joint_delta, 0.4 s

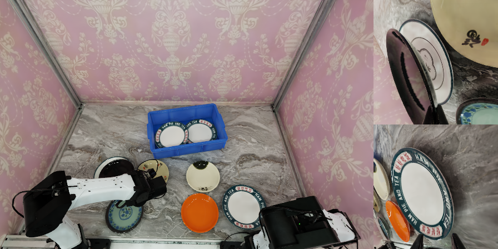R joints -81 84 41 -75 -31 -49, 102 -395 67, 44 49 -75, -48 -58 -66, 30. L joints -58 97 56 -64 -45 -18, 219 174 75, 50 52 -69, -51 -47 -72, 5. Camera -107 -91 886, 62 2 -78, 2 -100 -1

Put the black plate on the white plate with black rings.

R500502500487502497501 L581484486559514566495
